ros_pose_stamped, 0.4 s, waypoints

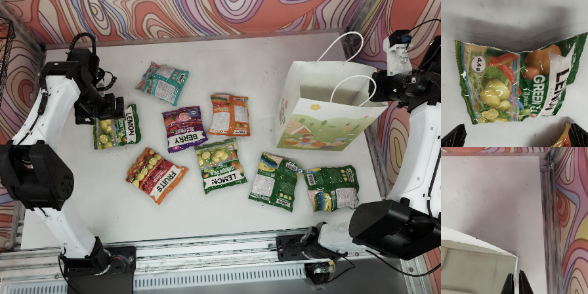R 382 -450 267, 62 0 -79, 0 -100 0, 4. L 407 278 93, -1 0 -100, 10 -100 0, 90. Camera 31 -43 890, 31 -2 -95, -7 -100 0
right_pose: {position: {x: 0.3824, y: -0.4503, z: 0.2667}, orientation: {x: -0.945, y: 0.000, z: -0.326, w: 0.002}}
right_gripper: {position: 0.0035}
left_pose: {position: {x: 0.4068, y: 0.2782, z: 0.0929}, orientation: {x: -0.999, y: -0.048, z: 0.006, w: 0.002}}
left_gripper: {position: 0.0903}

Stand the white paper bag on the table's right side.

right_pose: {position: {x: 0.3833, y: -0.4594, z: 0.2684}, orientation: {x: -0.930, y: 0.007, z: -0.367, w: -0.036}}
right_gripper: {position: 0.0017}
left_pose: {position: {x: 0.4068, y: 0.2782, z: 0.0929}, orientation: {x: -0.999, y: -0.048, z: 0.005, w: 0.001}}
left_gripper: {position: 0.0912}
